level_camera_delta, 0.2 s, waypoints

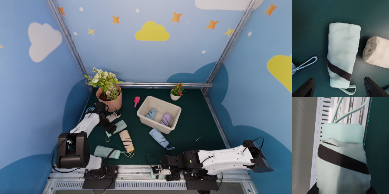R 123 805 131, -35 94 -5, -12 0 99, 49. L -241 801 421, 20 95 23, 70 3 -71, 82. Camera 882, 1 75 66, 100 -1 0

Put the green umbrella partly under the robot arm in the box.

R500500500500500500457 L499507496499503494501
